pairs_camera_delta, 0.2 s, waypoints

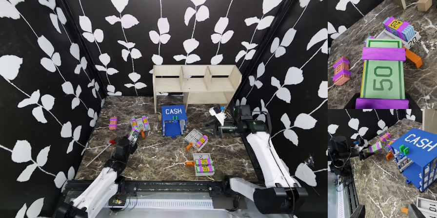R 209 95 690, -88 7 48, 42 -40 82, 55. L -213 191 860, 1 -37 93, 83 52 20, 51. Camera 883, 1 -64 -77

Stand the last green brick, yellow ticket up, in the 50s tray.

R: position x=-5 y=+27 z=+14 rotation rx=+3.4 ry=+0.8 rz=-11.0 grip=+1 | L: position x=+21 y=-8 z=-18 rotation rx=+7.5 ry=-4.1 rz=+6.7 grip=-16
